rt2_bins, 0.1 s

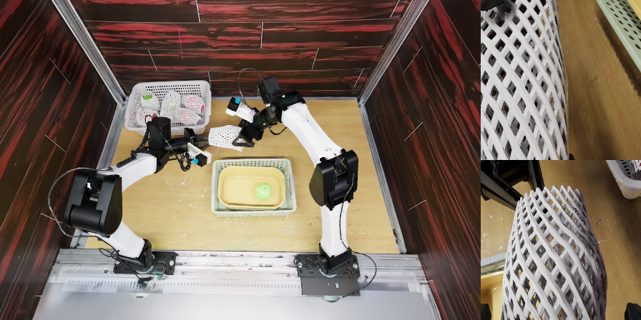R 395 -7 211, 3 71 -71, 95 -23 -19, 88. L 390 97 167, 40 -85 -34, -43 15 -89, 3. Camera -102 -33 916, 49 2 -87, 2 -100 -2

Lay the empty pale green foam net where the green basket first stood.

0 128 130 127 128 128 128 0 128 128 128 128 128 128 255
